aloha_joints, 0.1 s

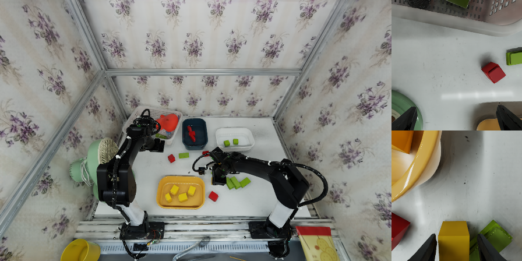R joints 39 103 62 -39 -10 -43, 241 -51 31, 3 27 -96, 100 -8 1, 46. L joints -3 99 83 -60 1 1, 369 287 141, 26 -1 -97, -5 -100 0, 89. Camera -123 64 889, 64 -1 -77, -1 -100 1
[-0.057, 1.723, 1.448, -1.044, 0.014, 0.014, 1.00, 0.688, 1.801, 1.089, -0.682, -0.174, -0.759, 0.51]

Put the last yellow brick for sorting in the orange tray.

[-0.057, 1.723, 1.448, -1.044, 0.014, 0.014, 1.00, 0.697, 1.828, 1.094, -0.684, -0.175, -0.760, 0.52]
